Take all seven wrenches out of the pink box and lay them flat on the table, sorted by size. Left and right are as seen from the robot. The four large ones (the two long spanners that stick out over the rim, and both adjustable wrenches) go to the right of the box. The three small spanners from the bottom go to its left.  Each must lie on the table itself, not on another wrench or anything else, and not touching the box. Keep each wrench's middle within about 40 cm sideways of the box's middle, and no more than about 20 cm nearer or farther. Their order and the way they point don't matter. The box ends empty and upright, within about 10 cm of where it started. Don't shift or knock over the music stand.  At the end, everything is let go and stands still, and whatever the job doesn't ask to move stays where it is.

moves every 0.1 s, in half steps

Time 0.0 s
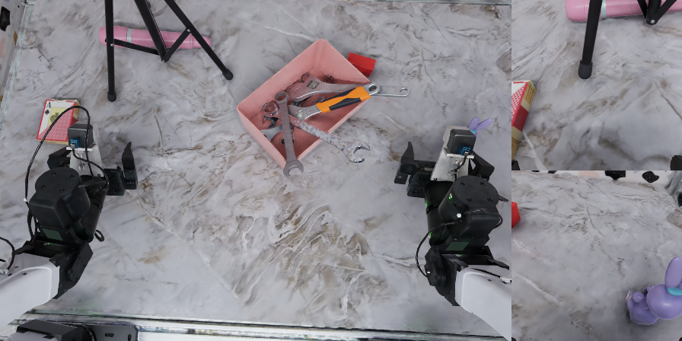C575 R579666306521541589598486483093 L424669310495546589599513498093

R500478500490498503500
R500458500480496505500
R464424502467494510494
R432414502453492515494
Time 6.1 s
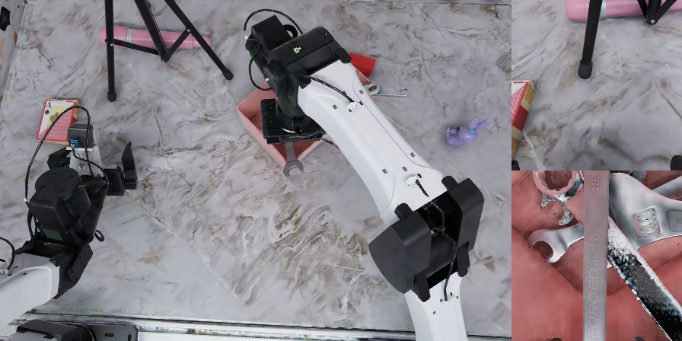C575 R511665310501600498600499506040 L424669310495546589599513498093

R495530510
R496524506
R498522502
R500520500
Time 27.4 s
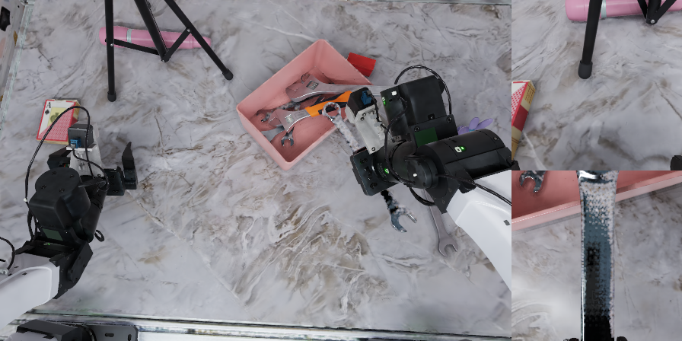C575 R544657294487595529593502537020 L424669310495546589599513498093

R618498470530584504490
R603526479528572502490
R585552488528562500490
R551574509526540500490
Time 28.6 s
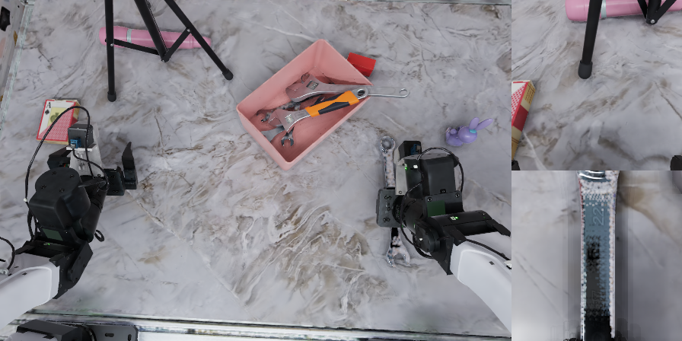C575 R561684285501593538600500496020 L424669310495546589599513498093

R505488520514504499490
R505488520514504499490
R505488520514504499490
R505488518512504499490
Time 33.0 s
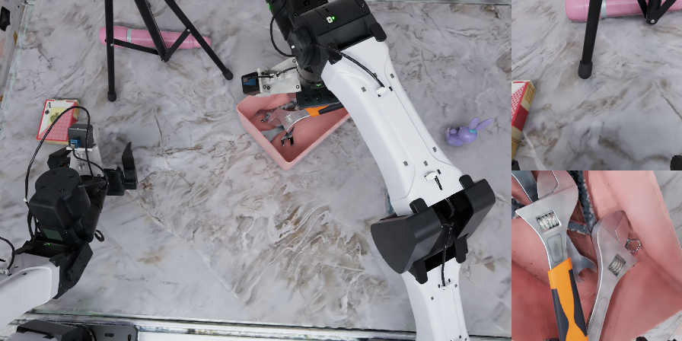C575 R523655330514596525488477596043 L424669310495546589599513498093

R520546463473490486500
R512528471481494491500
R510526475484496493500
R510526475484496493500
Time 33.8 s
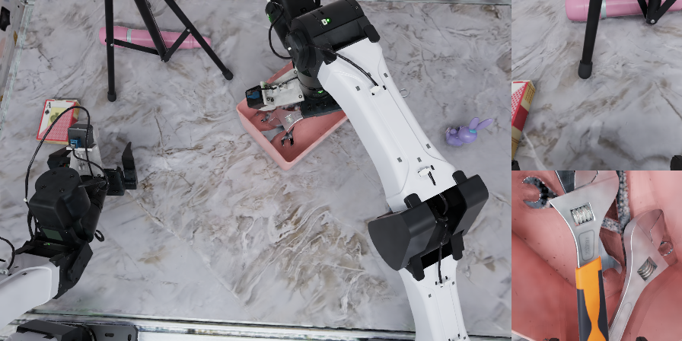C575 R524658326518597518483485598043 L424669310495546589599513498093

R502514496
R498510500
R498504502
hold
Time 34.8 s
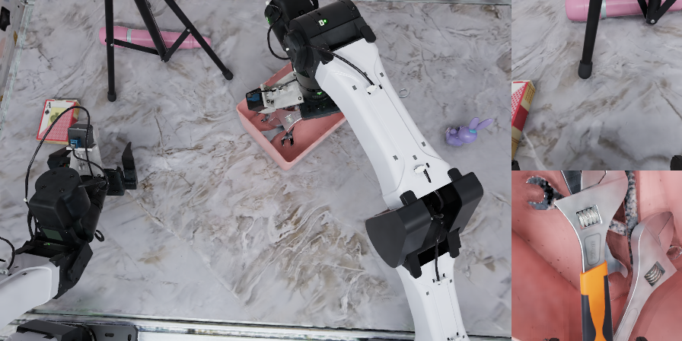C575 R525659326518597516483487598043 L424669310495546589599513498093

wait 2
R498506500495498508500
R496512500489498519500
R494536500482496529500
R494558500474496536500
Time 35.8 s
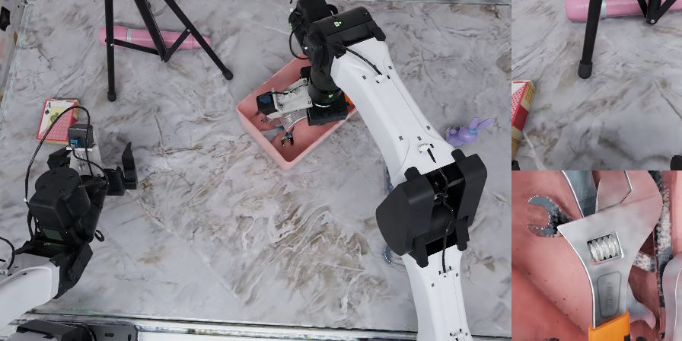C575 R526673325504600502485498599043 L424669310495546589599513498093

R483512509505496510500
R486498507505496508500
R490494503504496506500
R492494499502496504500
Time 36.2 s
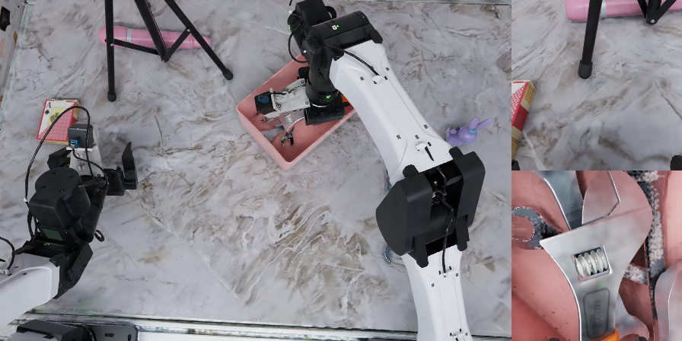C575 R525675327502600504485496599043 L424669310495546589599513498093

R494494496
R494490496
R494490496
R494488498
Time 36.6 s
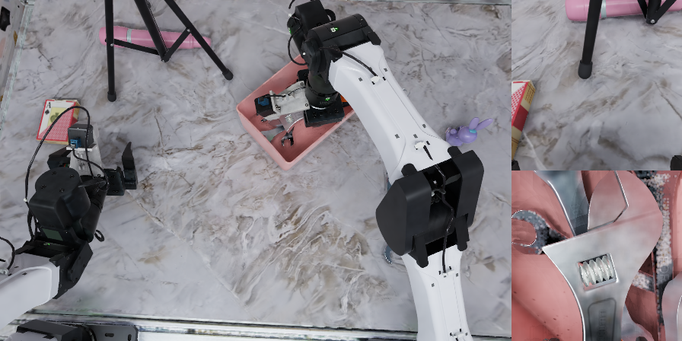C575 R525676326501600503484497599043 L424669310495546589599513498093

R494482500
R496482500
R498486500
R498494500
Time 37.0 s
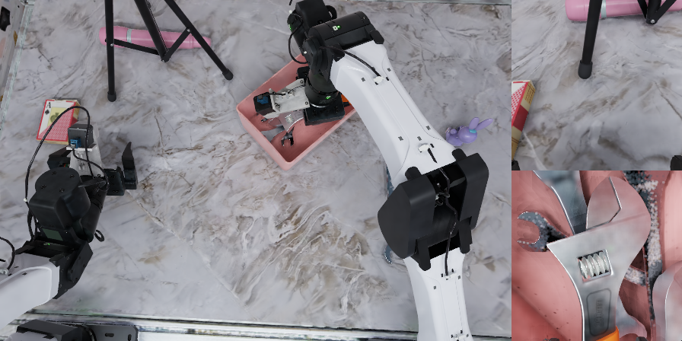C575 R524673326500600505483495598043 L424669310495546589599513498093

hold
R500506500
R502506500
R502506500
R502506500
R502506500
R502506500
R502506500
R502506500
R502506500
R502506500
R502506500
R502506500
R502508500498500500460
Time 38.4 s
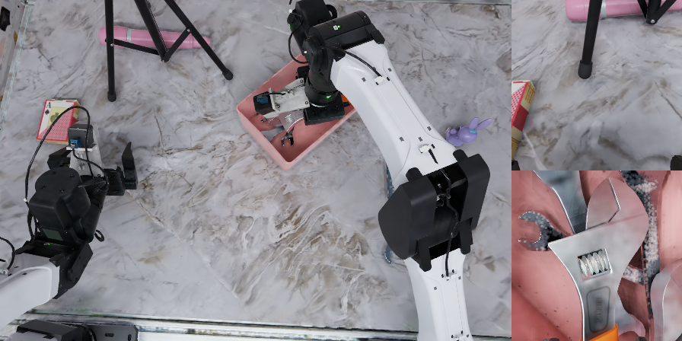C575 R524673326500600505483495598033 L424669310495546589599513498093

R502512500496502500460
R502510498496502500478
R500510498498500500477
R500510498498500500477
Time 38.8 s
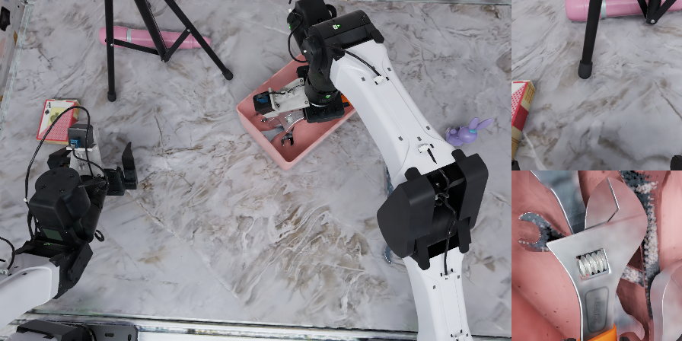C575 R524673326500600505483495598023 L424669310495546589599513498093

R500510498
R500510498
R500510498
R500510498
R500510498
R500510498
R500510498
R500490498
R500470498498500502490
R498446498501500520490
R496424498504498536490
R498396498508498558490
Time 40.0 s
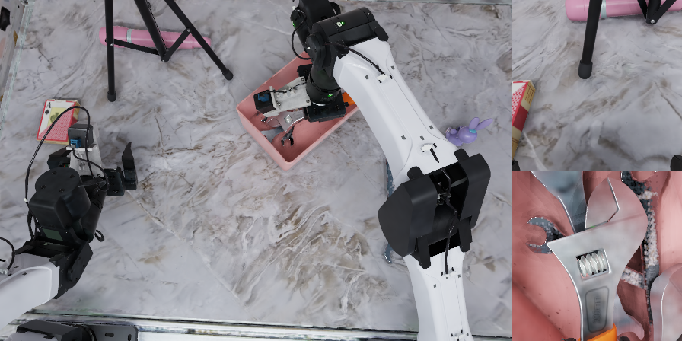C575 R523671326493600503482496598023 L424669310495546589599513498093

R500370498511500575490
R537370484515518573490
R570378469516534567490
R603408451515552545490
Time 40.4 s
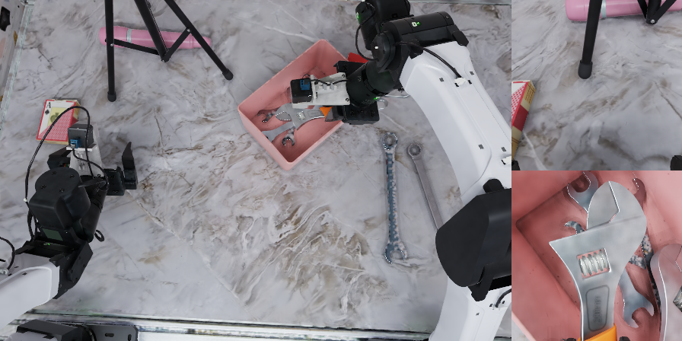C575 R532662319463593504496495600023 L424669310495546589599513498093

R615432456516564529490
R610440463519566517490
R612446467521568509490
R620452466518568505490
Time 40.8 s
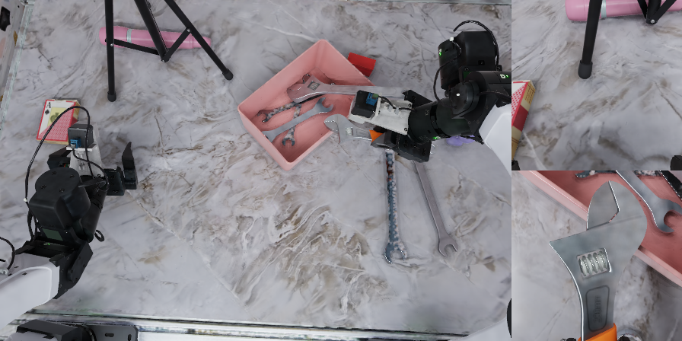C575 R552661307459590516531497595023 L424669310495546589599513498093

R634460461514572501490
R640464459512572497490
R638464459512572495490
R638464459514570495490
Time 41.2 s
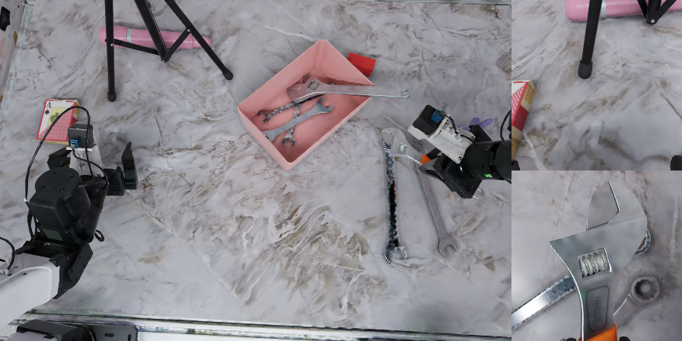C575 R574663296467591526564502577023 L424669310495546589599513498093

R639468457514570493490
R630496459511564491490
R616520464511556491490
R577550485511536491490
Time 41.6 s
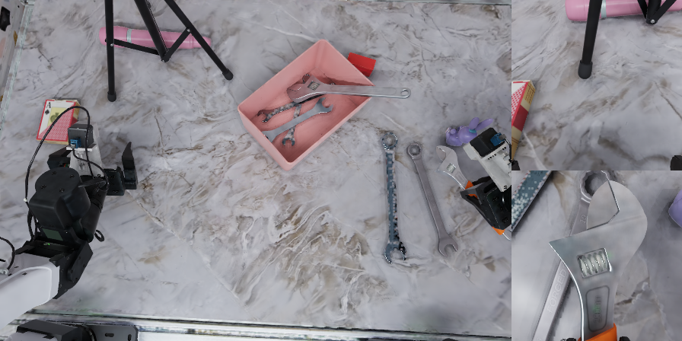C575 R593670284477592532586505550023 L424669310495546589599513498093

R551564507515520489490
R532552528517508487490
R526538536519504487490
R529510540521504485490
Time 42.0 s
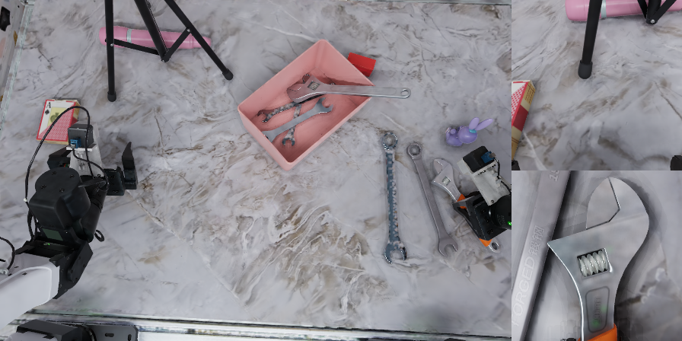C575 R595682283479592534589504546023 L424669310495546589599513498093

R526504532517504487490
R521498521511504489490
R519496517507504491490
R517496515505502492490
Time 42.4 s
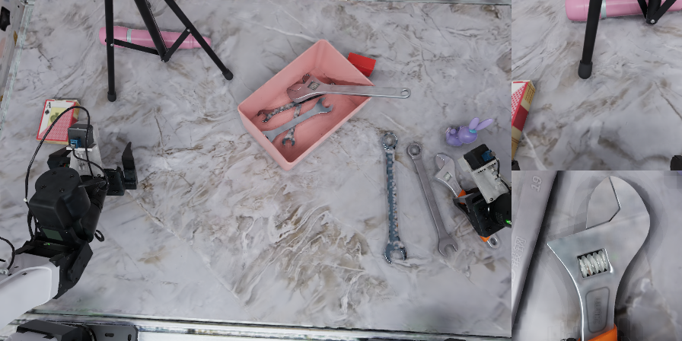C575 R596683285480591537589501546023 L424669310495546589599513498093

R517496513505502492490
R517496513505502492490
R517496511505502492490
R517496513505502492490
R517496513505502492490
R513498509505502492490
R508500505505502492490
R508500505505502492522
R510500505505502492522
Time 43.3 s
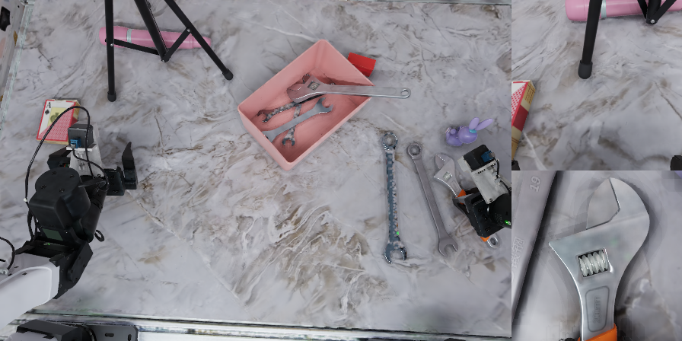C575 R596683285481590539589499546034 L424669310495546589599513498093

R510498505504502494519
R508494501
R508472501
R508450501
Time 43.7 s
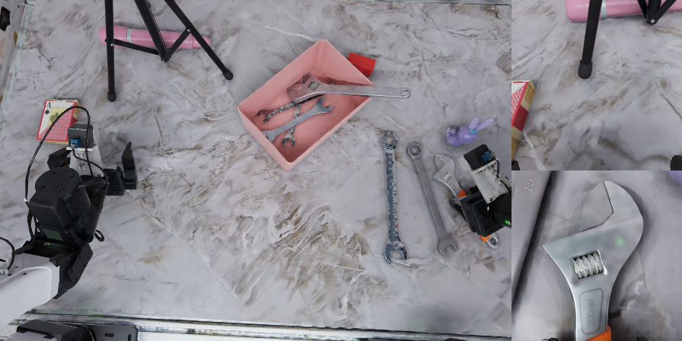C575 R596683285481590539589499546044 L424669310495546589599513498093

R501408510499488486500
R497368522502474476500
R461358553508464467500
R426376563508462467500
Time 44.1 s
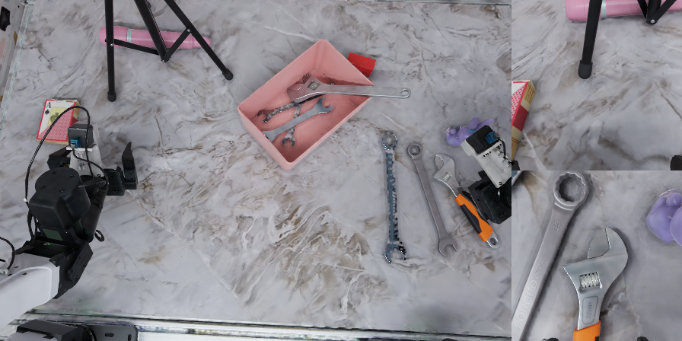C575 R594671290483591537584493554044 L424669310495546589599513498093

R396410565502464472500
R396428567500472474500
R403430579504480476500
R405434584506484476500
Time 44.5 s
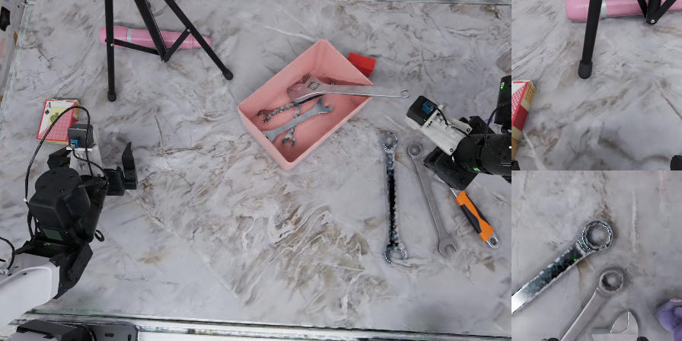C575 R573661301485593533567485573044 L424669310495546589599513498093

R403434587508484475500
R403430587508484475500
R401428587511484477500
R401428585511484477500
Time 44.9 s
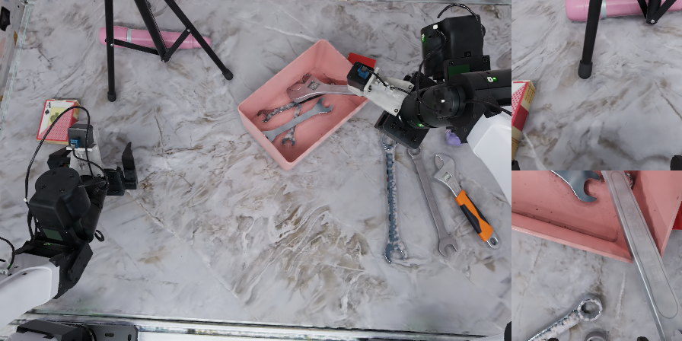C575 R551654318489594533551477583044 L424669310495546589599513498093

R401438583509482477500
R401446583506482476500
R430494567497486478500
R461538549489492479500
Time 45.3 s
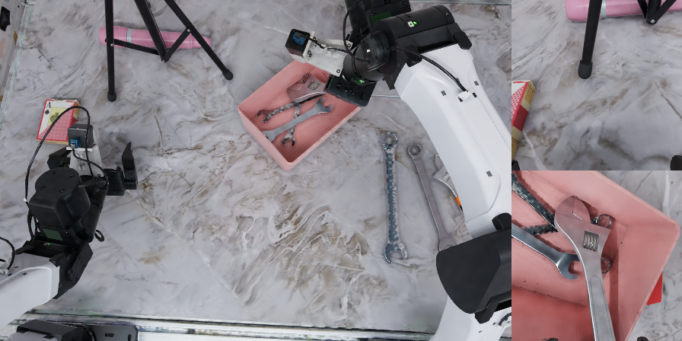C575 R532652333493594533538472588044 L424669310495546589599513498093

R497554520485498483500
R513544511489500487500
R514502507499500490500
R511470513508500495500
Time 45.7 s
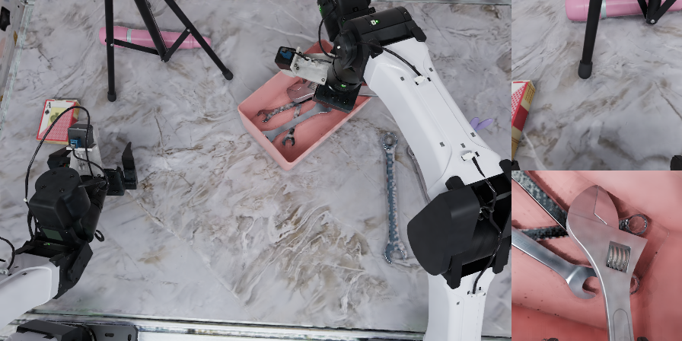C575 R532664333498598521536481591044 L424669310495546589599513498093

R509458515512502497500
R507460516512502497500
R509464513512502497500
R509464513512502497500
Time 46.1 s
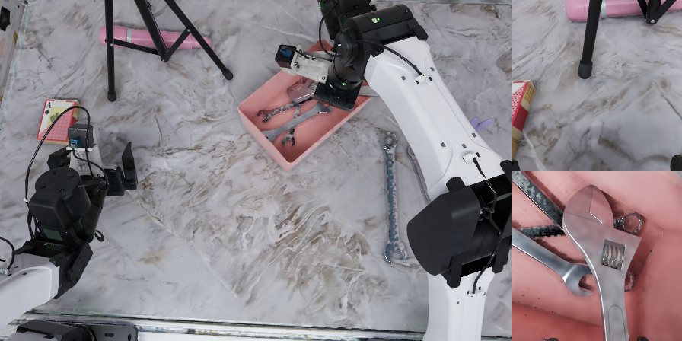C575 R532663333499597522536479591044 L424669310495546589599513498093

R507466512510500499500
R505468510510500499500
R503472508508500499500
R502478504
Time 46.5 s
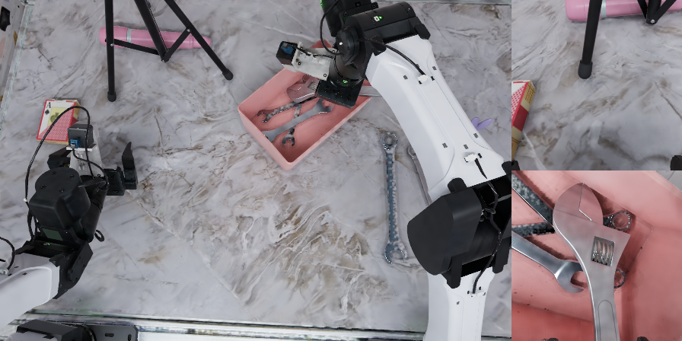C575 R533662334500597524536477591044 L424669310495546589599513498093

R500478502
R500482500
R498488498
hold
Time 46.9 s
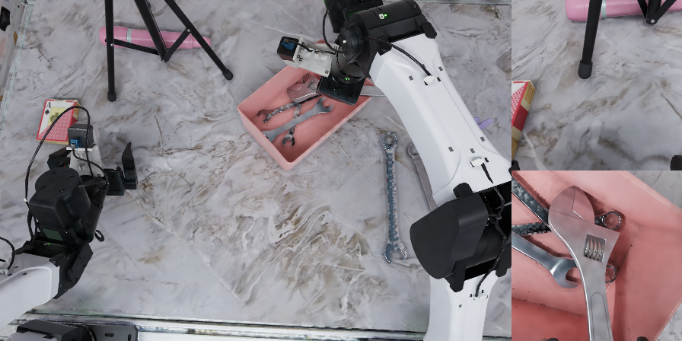C575 R533659335500596527536475590044 L424669310495546589599513498093

R500504498
R500506498
R500506498
R500506498
R500506498
R500506498
R500506498
R500506498
R500506498
R500506498
R500506498
R502530506492502499500
R507554512484502497500
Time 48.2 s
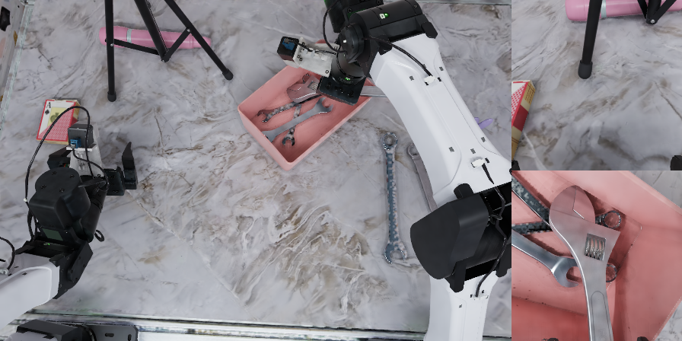C575 R533659335500596527536475590044 L424669310495546589599513498093

R505578518484502497500
R507602518486502497500
R504590506488500499500
R501570508494500500500
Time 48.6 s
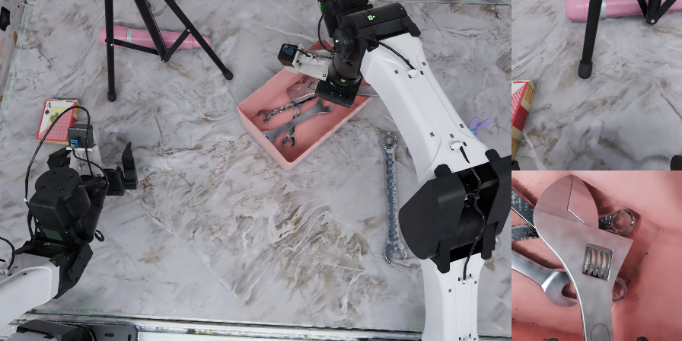C575 R534669337502598521536480591044 L424669310495546589599513498093

R497546510
R497536510
R496532506
R498532502
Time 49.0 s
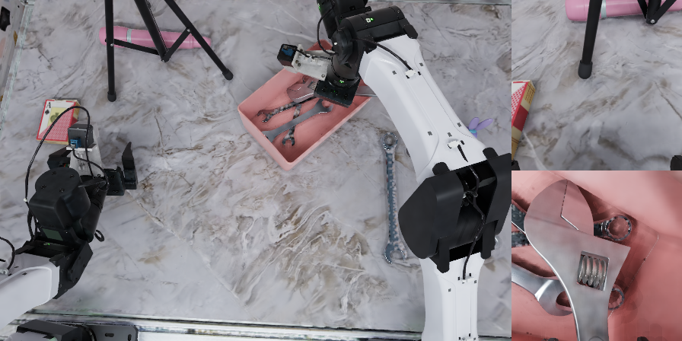C575 R534670338502597522536479591044 L424669310495546589599513498093

R498532502
R498532500
R500530500
R500518500
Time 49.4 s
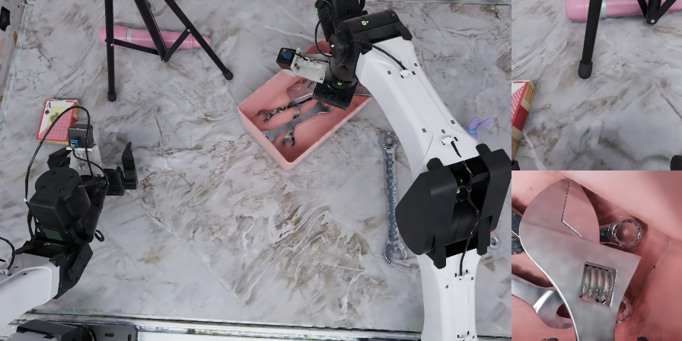C575 R534674338502598520537481591044 L424669310495546589599513498093

R500504500
hold
hold
R498494498500500500460
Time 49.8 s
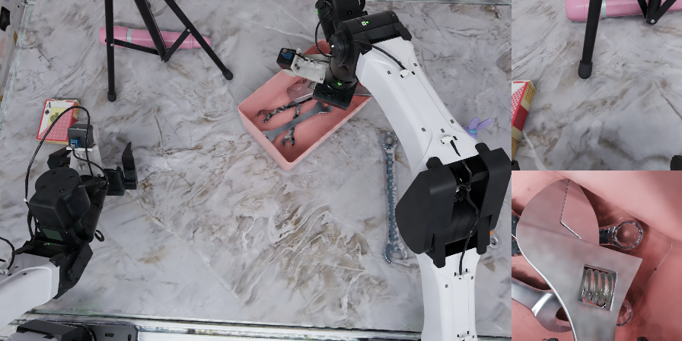C575 R534674338502598520536481591034 L424669310495546589599513498093

R498490498500498498460
R498492498500500500477
R498492500502502500479
R498492502502502500479
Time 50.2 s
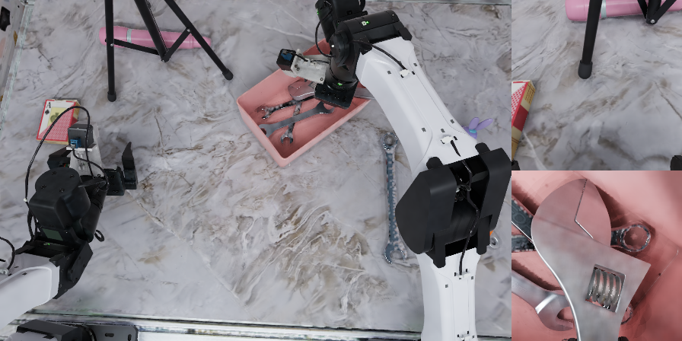C575 R534674338502598520535481592022 L424669310495546589599513498093

R498492500502502500479
R498492500
R498492500
R498492500
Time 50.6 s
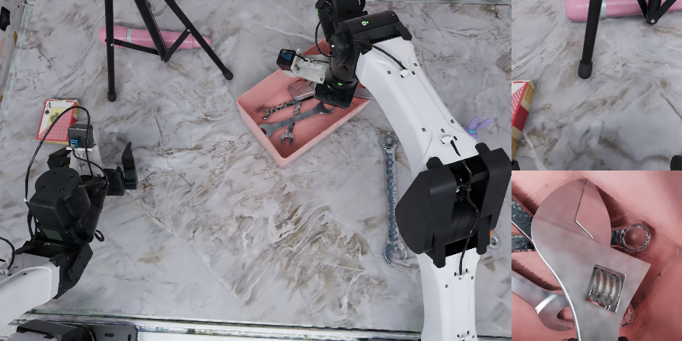C575 R534674338502598520535481592022 L424669310495546589599513498093

R500492500
R502492502
R502492502
R502492500
R500492500
R500492500
R502492500
R502494500
R500494502
R500494500
R500494500
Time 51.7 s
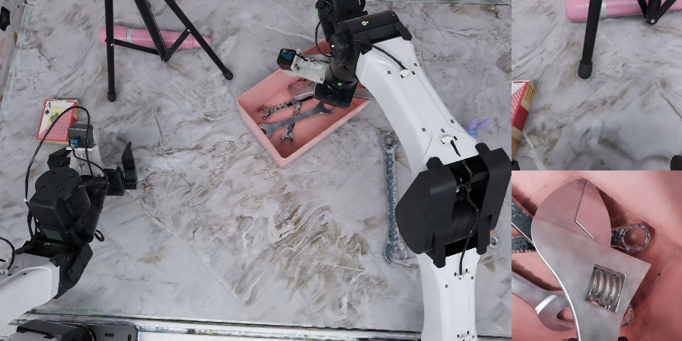C575 R534674338502598520536481591022 L424669310495546589599513498093

R500494502
R500494500
R500494500
R500494500
R500494502
R500494500
R500494500
R498494500
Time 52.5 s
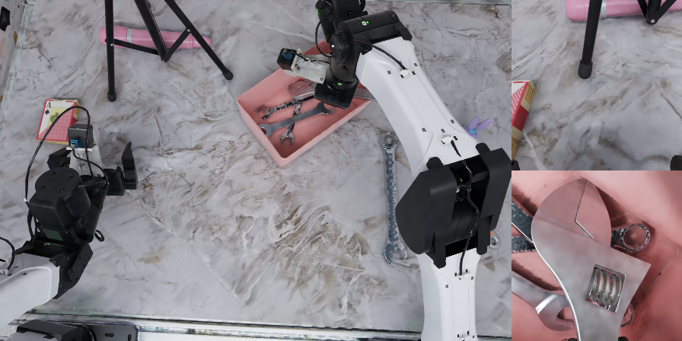C575 R534674338502598520537481591022 L424669310495546589599513498093

R498494502
R500494502
R500474502
R498452502502498504490
R496426506509498521490
R493408513521498539490
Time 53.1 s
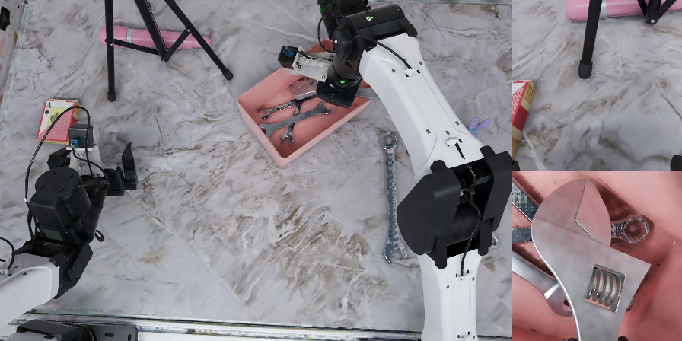C575 R534670336499598519538483591022 L424669310495546589599513498093

R497392516530504558490 L522498503494508500500
R504380526537510570490 L545494507490518503500
R529402550540530561490 L589486514480536505500
R551432571539548550490 L622478520474548506500
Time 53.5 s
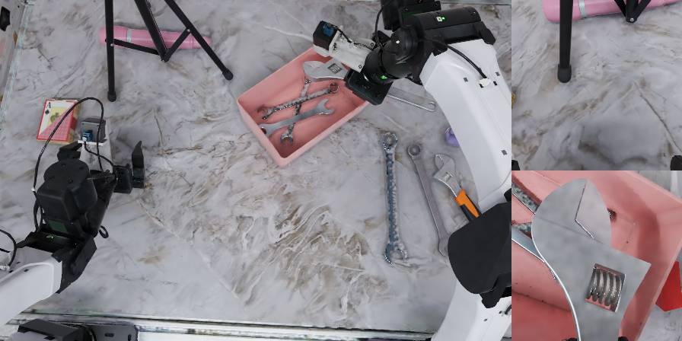C575 R541656335479593531553484583022 L432667312503550587598514488093

R574472581530564532490 L646476518468556508500
R590496584523572521490 L653484510461558511500
R602502587521578513490 L648494500457554513489
R612504589520582507490 L644496495457548515489
